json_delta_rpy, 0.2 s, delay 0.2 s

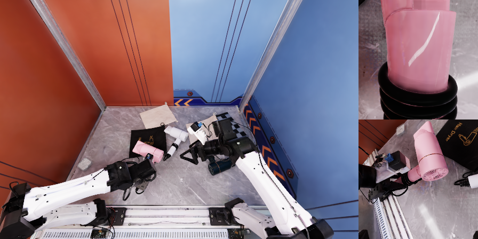R 214 -98 260, 13 83 -54, 72 -45 -53, 94. L 153 122 100, 33 -3 -94, -41 -90 -12, 33. Camera -55 -63 793, 65 0 -76, 0 -100 -1

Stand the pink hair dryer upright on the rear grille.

{"left": {"position": {"x": 8.4, "y": -0.9, "z": 0.5}, "rotation": {"roll": 2.7, "pitch": -4.0, "yaw": -8.7}, "grip": 0.00}}
